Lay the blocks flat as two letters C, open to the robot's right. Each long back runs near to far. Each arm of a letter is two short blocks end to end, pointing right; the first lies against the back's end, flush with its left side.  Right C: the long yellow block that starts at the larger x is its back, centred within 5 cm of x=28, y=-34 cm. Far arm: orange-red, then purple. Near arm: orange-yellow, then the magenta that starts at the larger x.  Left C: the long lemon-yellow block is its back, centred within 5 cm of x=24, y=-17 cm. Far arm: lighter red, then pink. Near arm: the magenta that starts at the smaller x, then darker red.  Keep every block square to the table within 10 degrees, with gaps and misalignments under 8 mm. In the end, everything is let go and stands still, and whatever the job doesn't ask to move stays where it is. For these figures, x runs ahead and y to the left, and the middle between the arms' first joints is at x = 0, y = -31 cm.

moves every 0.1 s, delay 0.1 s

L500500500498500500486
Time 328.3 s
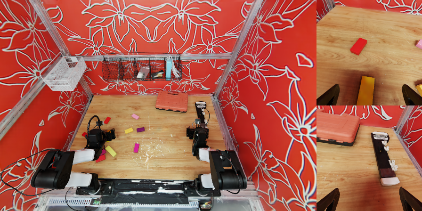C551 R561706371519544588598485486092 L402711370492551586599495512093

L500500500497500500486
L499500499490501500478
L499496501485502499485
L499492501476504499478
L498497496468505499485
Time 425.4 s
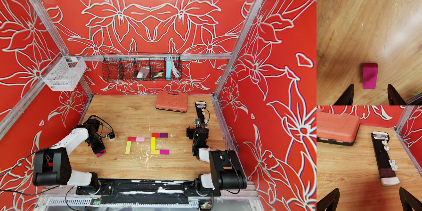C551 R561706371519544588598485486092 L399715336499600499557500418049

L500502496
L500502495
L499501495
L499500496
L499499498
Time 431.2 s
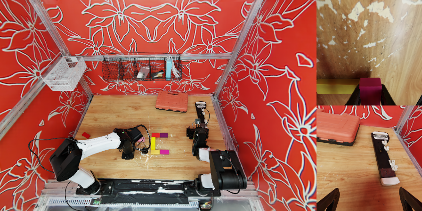C551 R561706371519544588598485486092 L450717326500600501498501400028

hold
hold
hold
hold
L499504502
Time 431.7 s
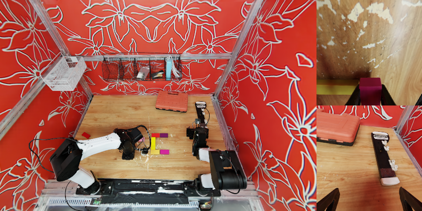C551 R561706371519544588598485486092 L450717326500600500499500400028

L499507503501501500490
L499511503
L500512503
L501512503
L500511504
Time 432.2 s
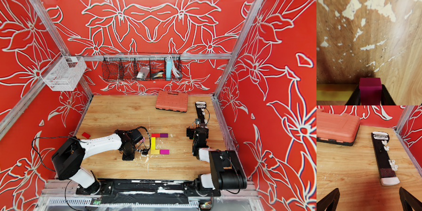C551 R561706371519544588598485486092 L449722325499600500499500400028

L499508505
L498505505501502500490
L498502506
L496502507
L496501507
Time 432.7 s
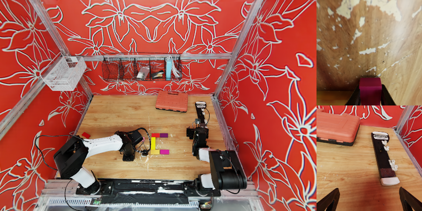C551 R561706371519544588598485486092 L449724326499600500499500400027

L496500506
L497500504
L497499503
L497499503
L497500503
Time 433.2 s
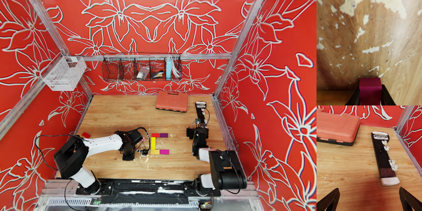C551 R561706371519544588598485486092 L449724327500600500498500400027

L498500502
hold
hold
hold
L500499500500499500517
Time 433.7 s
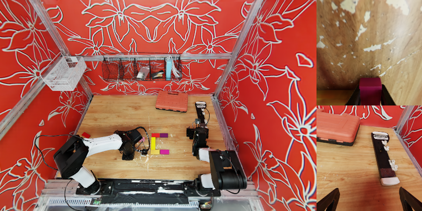C551 R561706371519544588598485486092 L448724327499600501497501400027

L500498500500499500517
L500494500500499500514
L500489500
L501477501
L501466502
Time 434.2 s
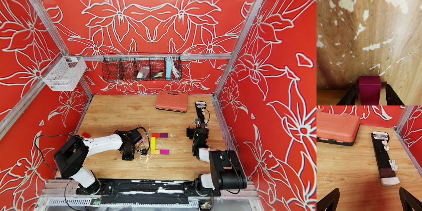C551 R561706371519544588598485486092 L448723327498600499497499400043

L502458504501498498500
L500457503502497498500
L487468504500489499500
L476479506499480499500
L460487513499465498500
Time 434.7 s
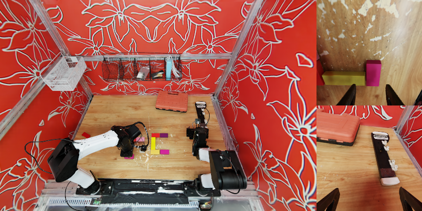C551 R561706371519544588598485486092 L444712331500600501509501400043

L451490517500455497500
L444493518501447496500
L443494519502444496500
L445495520503443495500
L446495522504443495500
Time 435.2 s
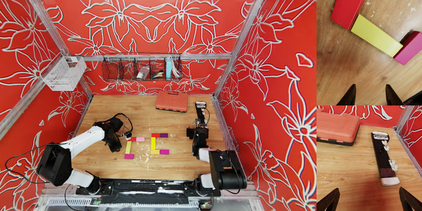C551 R561706371519544588598485486092 L419711339500600502571502429043

L447495523504443495505
L448495526506443496505
L448494529506442497505
L447494533507442498500
L444494536508441499500
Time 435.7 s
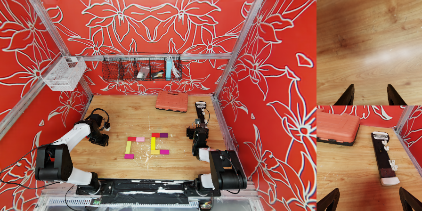C551 R561706371519544588598485486092 L396712347499600505600502496049

L442495536508441500500
L441497535508440501500
L440499535508439502500
L441501533507441503500
L442502532506443504500
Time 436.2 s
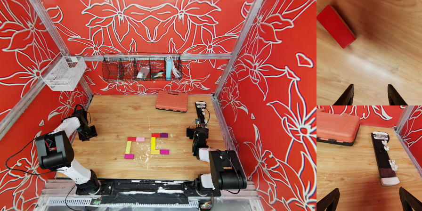C551 R561706371519544588598485486092 L376713357494600506581501558049

L454501527505454504500
L465501521505463504500
L480500512504476503500
L488499508503485503500
L492497507502491503500
